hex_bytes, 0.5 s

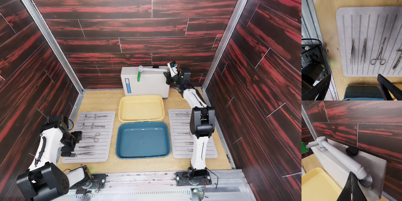R 98 596 737, -63 14 76, 77 5 63, 0. L -436 767 273, 0 100 -1, -3 1 100, 94. Camera 894, 0 77 63, 100 0 0

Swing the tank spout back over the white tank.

8158BB89786D8127F1FFF80080080080080080000A
